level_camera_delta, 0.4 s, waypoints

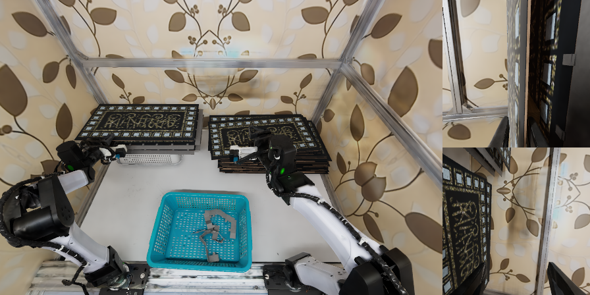R 108 486 456, -32 18 93, -6 -98 17, 65. L -481 587 540, 24 16 96, 0 99 -16, 17. Camera 798, 0 77 64, 100 1 0

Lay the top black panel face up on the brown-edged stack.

R500500500500499500501 L500505503518499501483
